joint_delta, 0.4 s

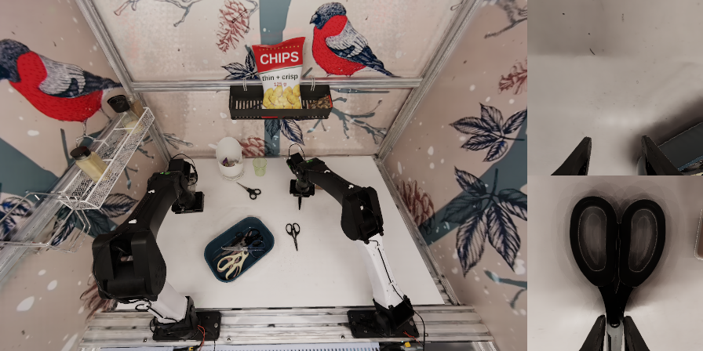R joints 26 142 124 -62 8 31, 479 -106 22, 20 -6 -98, -14 -99 3, 14. L joints 5 96 77 -58 2 0, 351 324 123, 22 0 -98, 7 -100 2, 43. Camera -51 62 796, 64 0 -77, -1 -100 -1

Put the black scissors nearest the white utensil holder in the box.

R602383472453457228486 L500500500500500500501
